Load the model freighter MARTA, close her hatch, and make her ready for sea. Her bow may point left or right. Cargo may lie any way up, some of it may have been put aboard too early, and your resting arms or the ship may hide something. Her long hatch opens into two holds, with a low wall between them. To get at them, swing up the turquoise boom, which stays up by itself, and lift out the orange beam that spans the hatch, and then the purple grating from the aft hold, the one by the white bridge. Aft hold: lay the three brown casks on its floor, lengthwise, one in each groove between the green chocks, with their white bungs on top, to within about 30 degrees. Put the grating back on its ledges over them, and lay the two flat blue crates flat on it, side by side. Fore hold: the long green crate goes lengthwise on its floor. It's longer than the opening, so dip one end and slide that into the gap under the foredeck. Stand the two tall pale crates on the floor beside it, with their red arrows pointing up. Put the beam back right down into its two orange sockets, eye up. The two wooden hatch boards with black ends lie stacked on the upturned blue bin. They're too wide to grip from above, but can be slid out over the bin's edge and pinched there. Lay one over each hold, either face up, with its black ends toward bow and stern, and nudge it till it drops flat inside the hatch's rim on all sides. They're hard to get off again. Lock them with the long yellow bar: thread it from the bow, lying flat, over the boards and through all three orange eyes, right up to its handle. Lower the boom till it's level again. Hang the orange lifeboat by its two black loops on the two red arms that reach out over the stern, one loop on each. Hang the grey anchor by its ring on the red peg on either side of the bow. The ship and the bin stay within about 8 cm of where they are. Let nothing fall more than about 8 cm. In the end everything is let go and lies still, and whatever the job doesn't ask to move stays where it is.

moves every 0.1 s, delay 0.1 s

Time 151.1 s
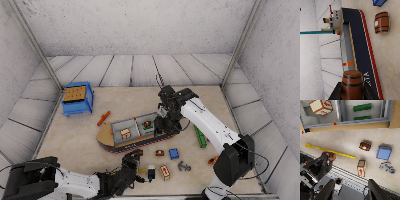C549 R505670343467594490592534518055 L483691334538527588490596475029

R466497484484501500500 L505489496514506506490
R467496485485501500500 L505489496513505506490
R472499485486501499500 L505489497513504505490
R478500486488501499500 L505489496512504504490
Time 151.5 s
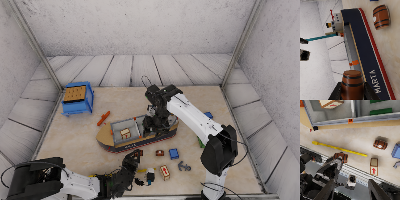C549 R495670341468592479592536514055 L483689333539521590478597487029

R482500487490501499500 L504492496511504504490
R485499487491501499500 L504491496509503503490
R487498489493500500500 L505491497508503501490
R489500489494500500500 L504492496508503501490
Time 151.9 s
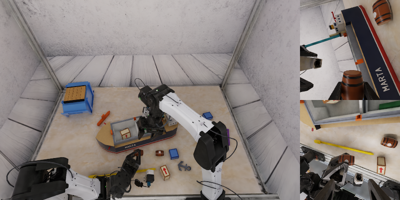C549 R491672340469591474593535511055 L483688333539516591470595496029

R491502488494500500500 L503494496508503502490
R492503488495500499500 L503495495508503503490
R491505489495500499500 L503493495509503503490
R493506490495500499500 L503493495507503501490
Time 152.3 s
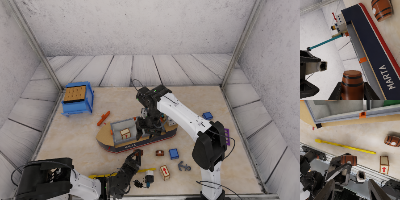C549 R489672339469591473593535511055 L483687333539512591463593503029

R494505492495500500500 L503494496504503498490
R496504492496500500500 L504495496502502496490
R496503492496499500500 L504496496501502495490
R497503492496499500500 L504497497501502495490
